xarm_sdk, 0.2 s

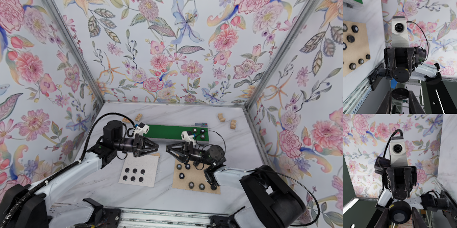R 245 -10 239, 13 98 15, -4 15 -99, 29. L 242 55 248, 3 -99 -16, 1 -16 99, 24. Camera -44 -36 809, 65 4 -76, 6 -100 -1
right.set_servo_cartesian([244.6, -10.1, 239.2, -81.5, 3.6, -7.0])
right.set_gripper_position(266)
left.set_servo_cartesian([241.9, 54.9, 248.4, 99.4, 0.1, 1.6])
left.set_gripper_position(213)

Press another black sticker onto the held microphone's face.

right.set_servo_cartesian([244.6, -10.1, 239.3, -81.6, 3.8, -7.0])
right.set_gripper_position(202)
left.set_servo_cartesian([243.3, 53.4, 247.9, 99.6, 0.2, 1.8])
left.set_gripper_position(181)
